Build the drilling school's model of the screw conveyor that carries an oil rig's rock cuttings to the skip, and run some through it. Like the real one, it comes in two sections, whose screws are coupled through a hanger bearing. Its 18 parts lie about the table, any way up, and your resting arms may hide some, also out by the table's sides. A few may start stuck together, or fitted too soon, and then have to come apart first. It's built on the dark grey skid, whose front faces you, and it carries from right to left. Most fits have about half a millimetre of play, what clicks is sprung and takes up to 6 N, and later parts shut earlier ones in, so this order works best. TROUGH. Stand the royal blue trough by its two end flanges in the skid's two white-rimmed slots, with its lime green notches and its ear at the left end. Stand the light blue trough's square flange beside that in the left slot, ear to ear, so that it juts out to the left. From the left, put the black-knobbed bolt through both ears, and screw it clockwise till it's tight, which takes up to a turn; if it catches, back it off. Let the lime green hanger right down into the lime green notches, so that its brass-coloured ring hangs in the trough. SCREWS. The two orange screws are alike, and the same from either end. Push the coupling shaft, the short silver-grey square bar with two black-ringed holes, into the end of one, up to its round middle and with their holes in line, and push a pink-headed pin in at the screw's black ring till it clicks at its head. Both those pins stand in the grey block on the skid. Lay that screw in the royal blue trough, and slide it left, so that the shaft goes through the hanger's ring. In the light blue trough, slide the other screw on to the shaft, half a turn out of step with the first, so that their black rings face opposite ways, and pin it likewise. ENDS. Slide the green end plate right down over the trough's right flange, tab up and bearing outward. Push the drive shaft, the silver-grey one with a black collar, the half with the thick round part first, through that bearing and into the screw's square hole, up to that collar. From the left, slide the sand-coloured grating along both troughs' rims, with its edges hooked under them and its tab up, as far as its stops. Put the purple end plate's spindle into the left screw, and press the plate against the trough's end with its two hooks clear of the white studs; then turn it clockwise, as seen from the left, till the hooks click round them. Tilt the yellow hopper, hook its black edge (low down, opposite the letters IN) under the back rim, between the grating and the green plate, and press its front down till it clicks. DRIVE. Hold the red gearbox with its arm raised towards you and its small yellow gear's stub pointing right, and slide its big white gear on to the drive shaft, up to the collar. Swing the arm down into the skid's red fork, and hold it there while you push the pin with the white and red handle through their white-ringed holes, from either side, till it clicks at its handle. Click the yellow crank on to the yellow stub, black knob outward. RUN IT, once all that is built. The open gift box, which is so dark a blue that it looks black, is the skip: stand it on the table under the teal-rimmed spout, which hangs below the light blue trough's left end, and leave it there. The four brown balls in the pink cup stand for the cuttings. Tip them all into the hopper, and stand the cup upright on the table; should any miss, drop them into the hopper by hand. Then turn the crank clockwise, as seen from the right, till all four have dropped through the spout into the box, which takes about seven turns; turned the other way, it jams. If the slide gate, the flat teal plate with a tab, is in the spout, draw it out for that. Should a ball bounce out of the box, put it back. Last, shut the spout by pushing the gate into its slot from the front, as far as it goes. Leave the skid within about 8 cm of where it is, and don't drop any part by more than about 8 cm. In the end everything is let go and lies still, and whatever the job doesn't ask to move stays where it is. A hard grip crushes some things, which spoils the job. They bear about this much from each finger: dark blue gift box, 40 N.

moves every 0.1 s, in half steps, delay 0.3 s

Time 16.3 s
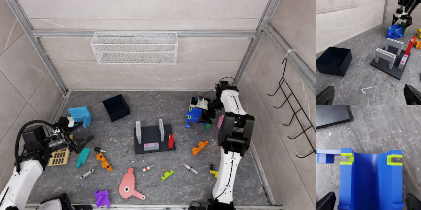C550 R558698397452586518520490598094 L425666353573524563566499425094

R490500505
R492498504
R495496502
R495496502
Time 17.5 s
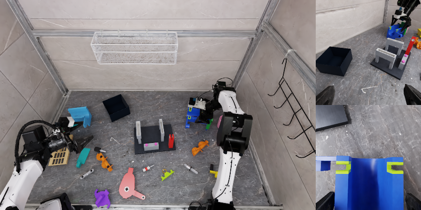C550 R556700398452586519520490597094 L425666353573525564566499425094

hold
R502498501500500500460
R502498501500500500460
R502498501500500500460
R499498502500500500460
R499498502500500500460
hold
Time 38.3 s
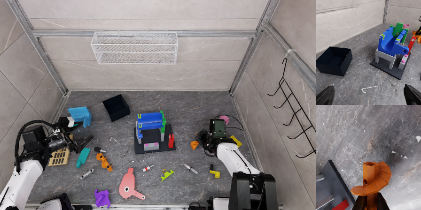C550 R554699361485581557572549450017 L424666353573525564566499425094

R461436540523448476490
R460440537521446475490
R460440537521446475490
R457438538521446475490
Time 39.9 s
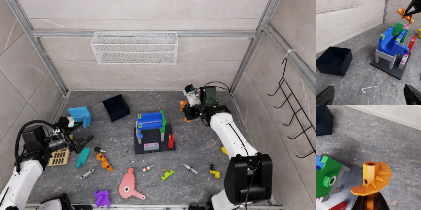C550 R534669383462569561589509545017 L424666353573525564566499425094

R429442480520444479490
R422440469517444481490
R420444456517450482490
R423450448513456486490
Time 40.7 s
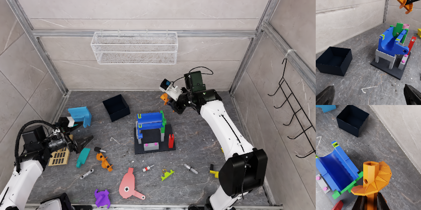C550 R512652380448569551553480582017 L424666353573525564566499425094

R439480456510466478490
R440504465505466472490
R449544483498466463490
R460570495493468458490
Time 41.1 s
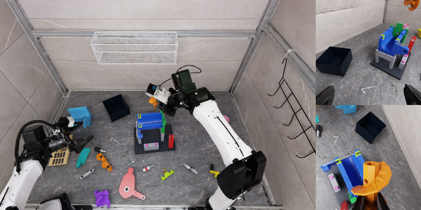C550 R502647373444570545537473589017 L424666353573525564566499425094

R483556501495478466490
R494558506494482468490
R497552508495484471490
R494552513496484473490
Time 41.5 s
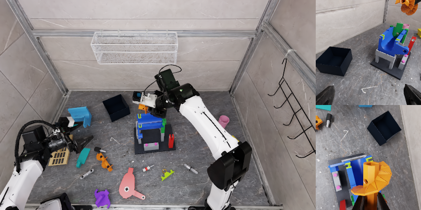C550 R491653370449579535514468594017 L424666353573525564566499425094

R496542507496486480490
R497536503496488482490
R498524506496490486490
R494520506498490487490
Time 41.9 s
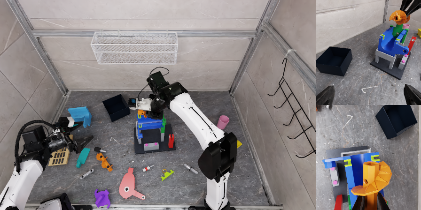C550 R489661372458586530504469595017 L424666353573525564566499425094

R495522502496490488490
R496520499495492490490
R498516499497492490490
R498514499496492492490
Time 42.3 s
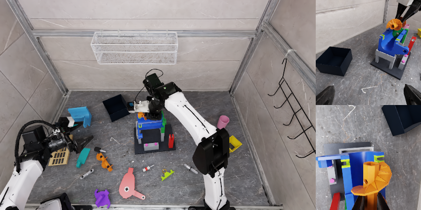C550 R489668374466590526497471596017 L424666353573525564566499425094

R497512501496492492490
R496514501496494492490
R497510497496494494490
R498506493497496497490
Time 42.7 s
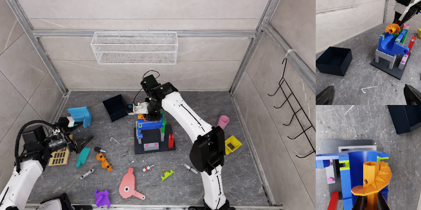C550 R488671374469592524493473596017 L424666353573525564566499425094

R500500494
R499498496
R499498496
R499496496
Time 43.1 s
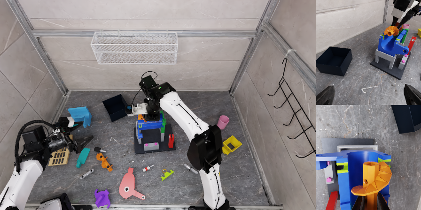C550 R488673375471593523491474596017 L424666353573525564566499425094

R499496496
R499498496
hold
R499502497
hold
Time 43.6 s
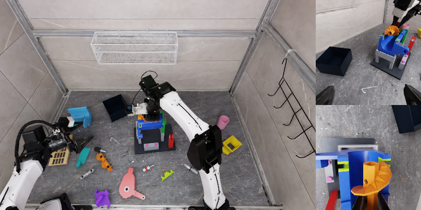C550 R488673375472593523490474596017 L424666353573525564566499425094

hold
hold
hold
hold
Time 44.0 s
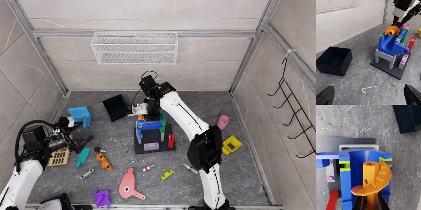C550 R488673374472593522490474596017 L424666353573525564566499425094

hold
R504512499491500497490
R508526496480500495490
R508538496475500493490
R511546491471500492490
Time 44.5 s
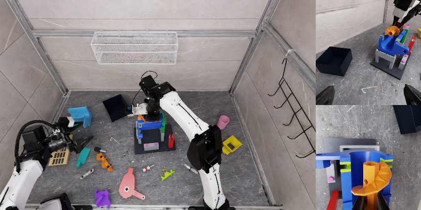C550 R488673374471593521489475596017 L424666353573525564566499425094

R516542491471500492490
R516538491472502495490
R515524488480500497490
R513522492482500496490
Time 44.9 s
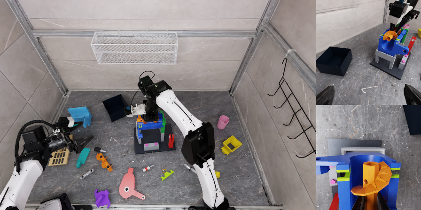C550 R487678375473596511488485598017 L424666353573525564566499425094

R510518495486500497490
R506520500486500497490
R510520497488500498490
R515516499490502499490
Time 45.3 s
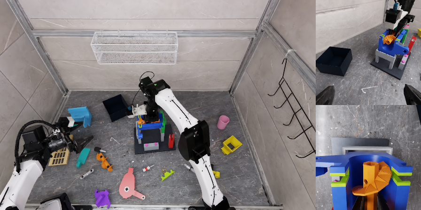C550 R487682375474597504488493599017 L424666353573525564566499425094

R522510497492502497490
R527508501494502498490
R527510501494502498490
R523510500
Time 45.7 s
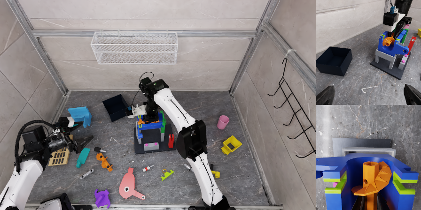C550 R487684375475597499488498599017 L424666353573525564566499425094

R517506499
R513502498
R511500498
R511500499
